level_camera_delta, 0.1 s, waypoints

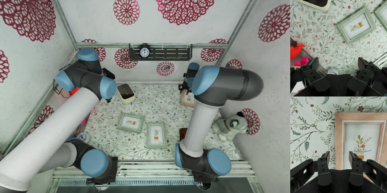R 354 814 720, 0 100 0, 96 0 -28, 43. L -247 563 458, -2 100 0, 73 2 -68, 85. Camera 876, 0 77 64, 100 0 0

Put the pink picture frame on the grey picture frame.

R500501500499499500501 L500500500
